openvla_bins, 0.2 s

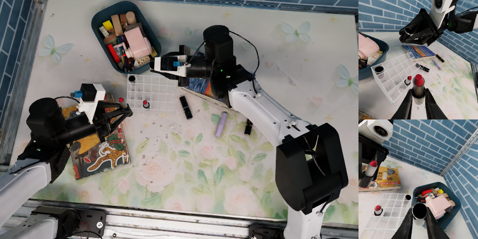R -64 -143 648, -95 -8 29, 4 -99 -16, 20. L -148 -25 647, 85 -37 38, 53 66 -54, 20. Camera 750, 0 -23 -97

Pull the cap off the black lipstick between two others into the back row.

115 127 135 102 132 133 42 132 121 138 152 116 124 38
